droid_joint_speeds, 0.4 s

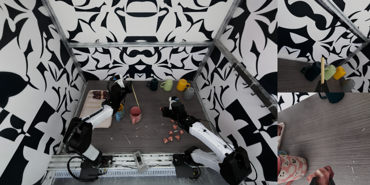R joints 26 62 40 -17 0 36, 302 -155 165, 71 34 -62, 3 -89 -46, 17. L joints -25 91 60 30 1 -37, 456 80 292, 89 -46 -5, -34 -72 60, 3. Camera -128 41 909, 62 -2 -78, -2 -100 1

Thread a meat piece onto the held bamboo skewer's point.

[0.34, -0.27, -0.13, 0.30, 0.30, 0.36, 0.85, 0.00, -0.01, 0.16, -0.28, -0.10, -0.51, 1.00]
